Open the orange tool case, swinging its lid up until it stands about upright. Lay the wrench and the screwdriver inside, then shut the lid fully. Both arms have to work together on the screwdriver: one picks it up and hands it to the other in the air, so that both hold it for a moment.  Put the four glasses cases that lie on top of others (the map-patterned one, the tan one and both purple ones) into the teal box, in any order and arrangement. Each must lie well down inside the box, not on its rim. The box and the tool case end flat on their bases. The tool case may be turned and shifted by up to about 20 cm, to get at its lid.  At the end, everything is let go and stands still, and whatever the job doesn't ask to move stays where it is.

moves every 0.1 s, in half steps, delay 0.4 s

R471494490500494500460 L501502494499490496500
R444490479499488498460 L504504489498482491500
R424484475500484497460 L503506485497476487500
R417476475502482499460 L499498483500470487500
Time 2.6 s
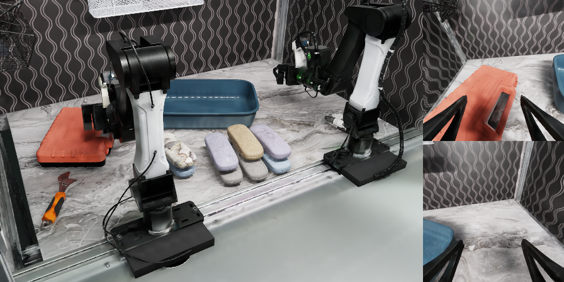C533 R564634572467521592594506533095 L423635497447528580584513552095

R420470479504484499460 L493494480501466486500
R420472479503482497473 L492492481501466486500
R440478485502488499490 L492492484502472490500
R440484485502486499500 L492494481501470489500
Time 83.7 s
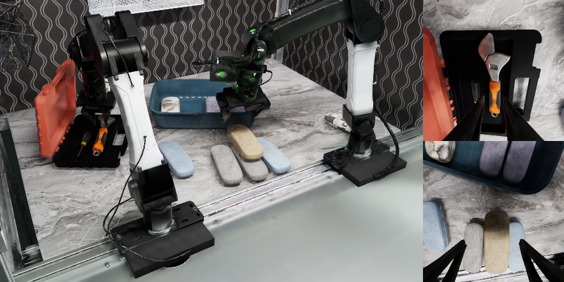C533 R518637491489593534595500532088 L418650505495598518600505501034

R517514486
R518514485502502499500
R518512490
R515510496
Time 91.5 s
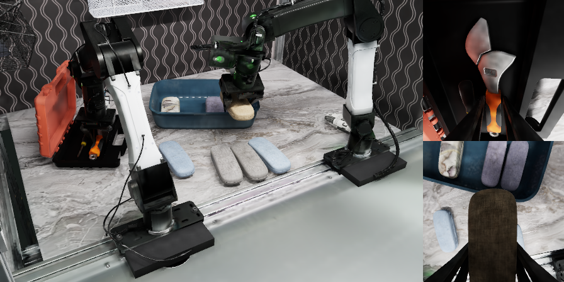C533 R515630499489593536597502524061 L417662499495600507600505500033

R465522555502508496490 L499486508
R461522556501508494490 L499478508
R449522566502510496490 L498470507
R461524553501506494490 L496468514505500503500
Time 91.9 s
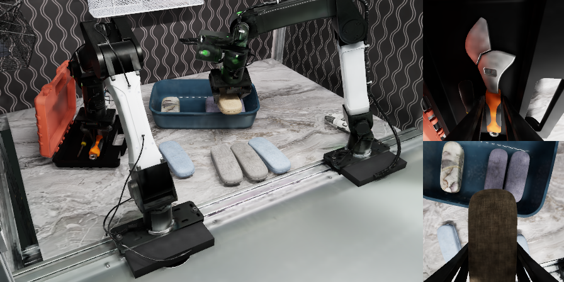C533 R509630507491592537598502520061 L417662499495600507600505500033

R469526557502508493490 L493452519509500508500
R468526558501508492490 L492436525513500513500
R457528567502510493490 L492424528514502514500
R467530551502506493490 L487424529517500514500
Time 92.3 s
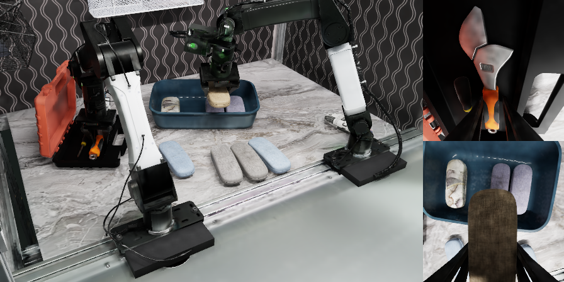C533 R502630517492592538599503514061 L418662497497600504600503500033

R475540555501506492490 L490406537522502520500
R475544557501504492490 L492396538525504526500
R461550569502504493490 L494386539526504531500
R471546550502502493490 L494404536523502525500
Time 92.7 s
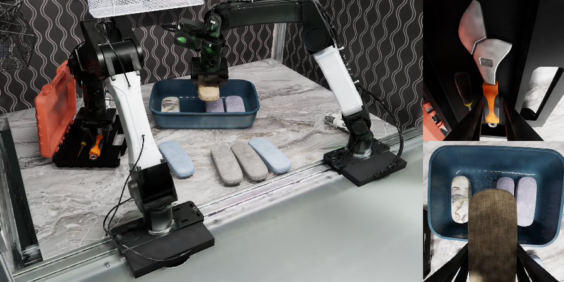C533 R494631529493592539600504508061 L418659496496600502600504500033

R479562544501502492490 L489402533523502530500
R479572541501500492490 L486396530524502535500
R474570537 L486396530524504535500
R476584530 L483380530529504541500
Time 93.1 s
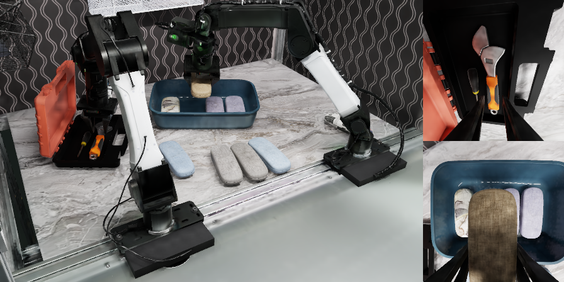C533 R490634537494592540600504505061 L419651498489599507599511497033

R481592524501498494490 L476374528532506544500
R486574517 L476398525528504537500
R491578511 L472396523528506539500
R495582504499498493490 L465392521529508544500
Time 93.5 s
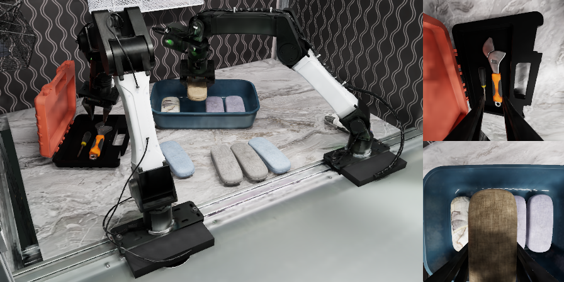C533 R487640543497592539600502504061 L419642500478597511597522495033

R496576501499498493490 L468402521526508541500
R494574502 L457390520530508542500
R494574502 L444386521533508546500
R498570501 L447400518529506541500
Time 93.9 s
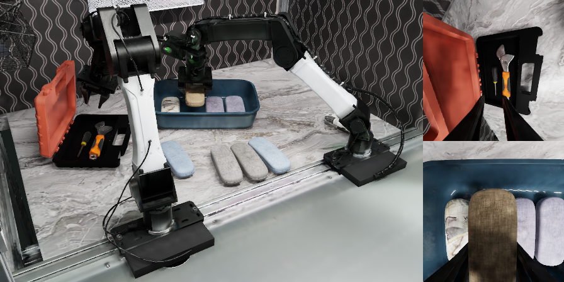C533 R486647546497592540600501504061 L416631500465592518593537494033

R498568501 L439394514530506542500
R500564500 L428388513532506544500
R498560501 L432394510532506541500
R500556500 L451406513528504534500
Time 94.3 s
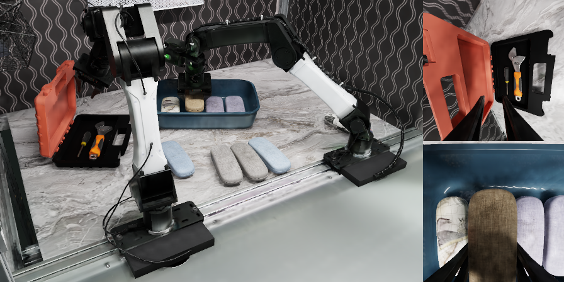C533 R485653546497592540600501505061 L411622500451583526585552492033

R503554500498500494490 L471420519525504526500
R504550499498500494514 L484432521522504520500
R504548499498500494510 L488438517521502516500
R506546498498500494509 L490440516523500515500
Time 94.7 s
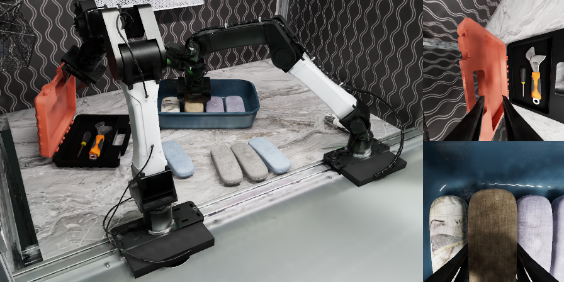C533 R485655546497592540600502505061 L403615499442575531578563492033

R506546498496500493500 L492442515522500513500
R507544496498500491500 L492446515520500512500
R506534498498500494500 L492460512516500510500
R505504496 L495478509509500505500
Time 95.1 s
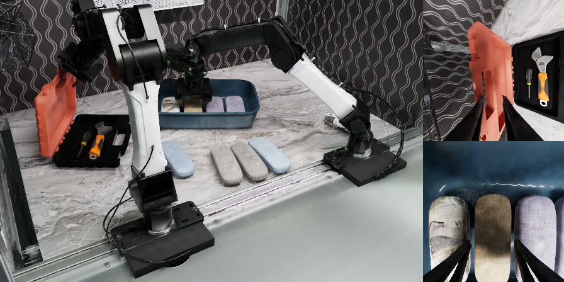C533 R484656546496592540600502505071 L402614500441573533576565492033

R502478496 L497492505
R499444490503500503500 L500502503
R497416487504500507500
R497418490504500507500
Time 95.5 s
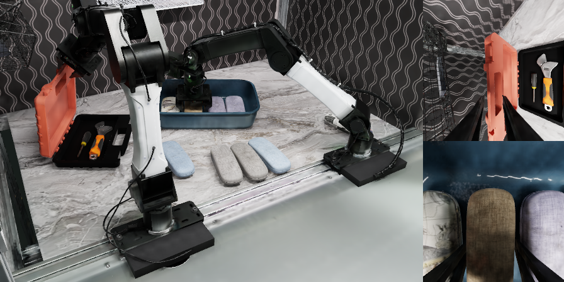C533 R485662546499592539600499505071 L401607502437567539572569497033

R497392490506502510500
R493366485507502515500
R492358484508502516500
R502352480508502516524
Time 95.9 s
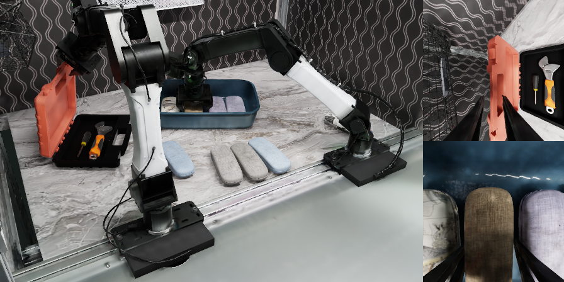C533 R486661546501592538600497505071 L401607502437567540572570498033

R515358477507502512524
R542374475505502506513
R555388478
R556404479503502503500
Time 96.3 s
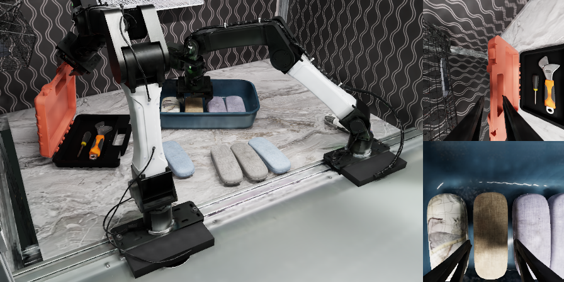C533 R486652545499592539600499505076 L401607502437567540572570498033

R548418483
R539432488503502503500
R539444491
R533444493
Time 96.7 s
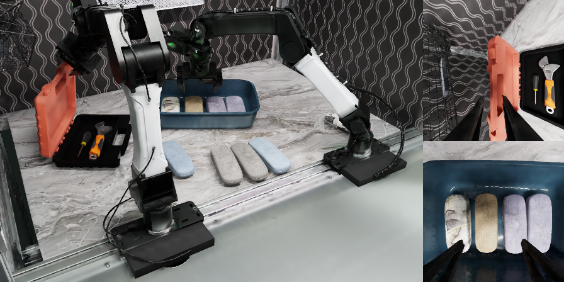C533 R492638541499592539600499505094 L401607502437567540572570498033

R530442493504502505500
R525442492504502505500
R523444494502502506500
R526446494
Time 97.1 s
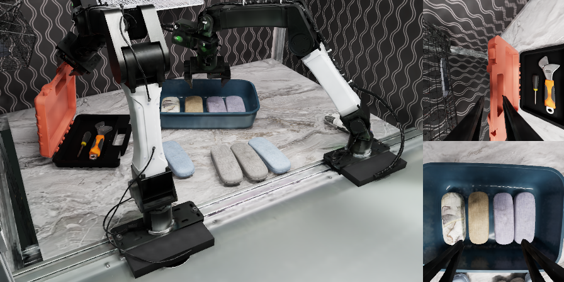C533 R497635540500592538600498505094 L401607502437567540572570498033

R526448494
R522448495502500506500
R516450497502500506500
R513454497502500506500
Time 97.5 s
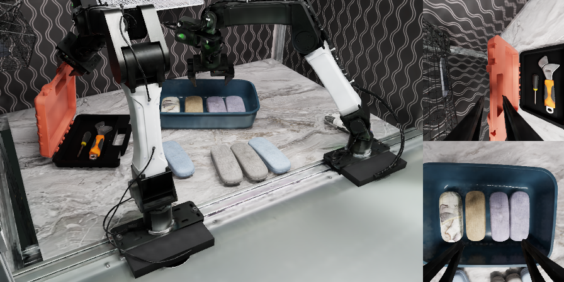C533 R499633539501592538600497505094 L401607502437567539572569497033

R510458497502500506500
R509458498504500507500
R507456496504500507500
R507458496504500507500
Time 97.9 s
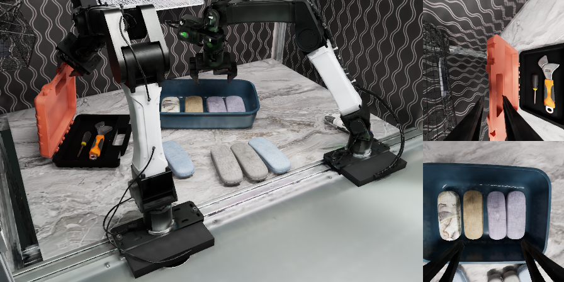C533 R501632539501593538600496505094 L401607502437567539572569497033

R506460498504500507500
R504472499
R503490500
hold
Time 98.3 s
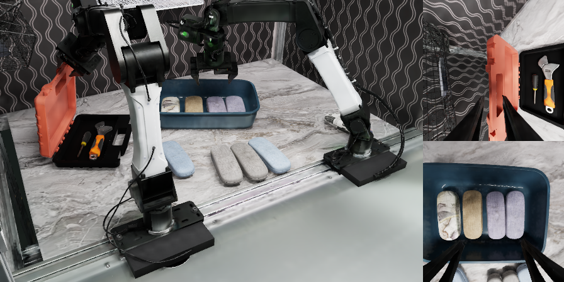C533 R501630539500592538600497505094 L401607502437567539572569497033

R500508500
R500508500
R498506501
R500506500
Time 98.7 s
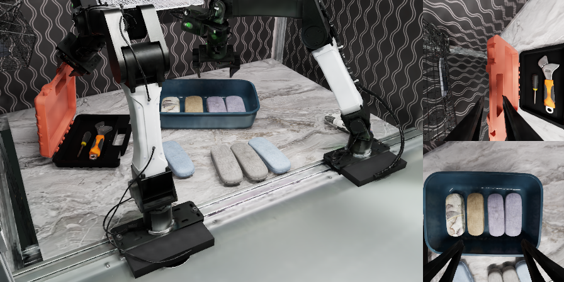C533 R502626538498592539600500505094 L401607502437567539572569498033

R498506501
R498506501
R498506501
R500506500
R501506502
R501506502 L485514510500498500500
R501506502 L469528518
R500504500 L456540529501496502500
R500504500 L449542529
R500504500 L491530523504498505500
L539536519500502503500
L580544514497506503500
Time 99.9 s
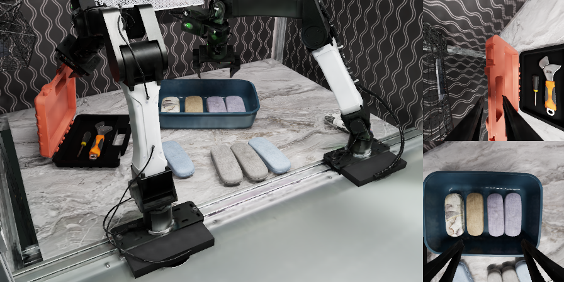C533 R502626538498592539600500505094 L398611504436568537572569498033

L601552509496508501500
L606562505496508498500
L596570503495506497500
L588580499495504497500
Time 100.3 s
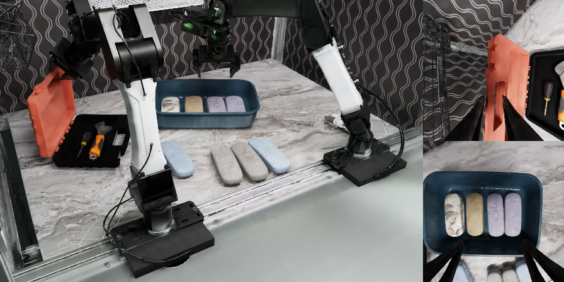C533 R502626538498592539600500505094 L394611506430562536568573504033

L584588498493504495500
L580598493492504496500
L573606488491502495500
L563610482490500498500
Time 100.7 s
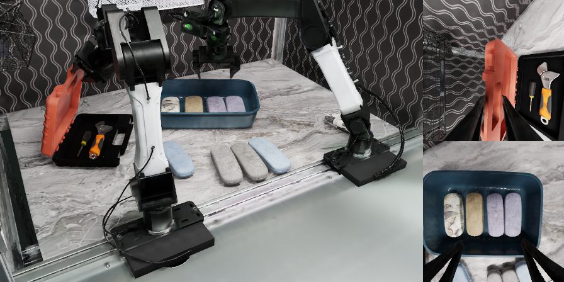C533 R502626538499592539600499505094 L410614508427557538563577504033

L549606480491496502500
L535602479492492506500
L526592478495488509500
L516578479499488511500
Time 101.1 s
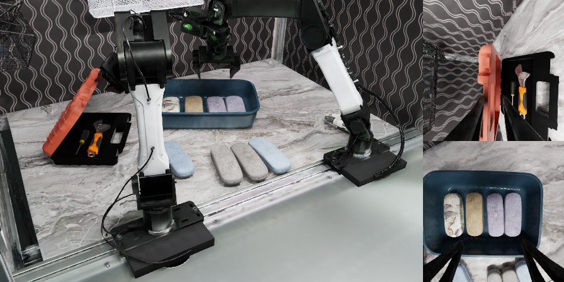C533 R502626538499592539600499505094 L425625510431558543564577499033

L516566484503490513500
L516558492506492513500
L513556494506494510500
L514544491506494510500
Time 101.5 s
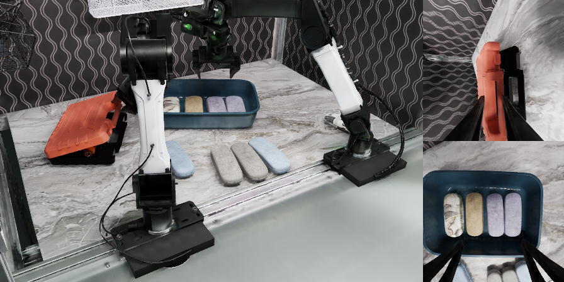C533 R502626538499592539600499505094 L431639508430560539564577495033

L518534490505494509500
L526514491505494509500
L532504489504494507500
L523474478502494506500
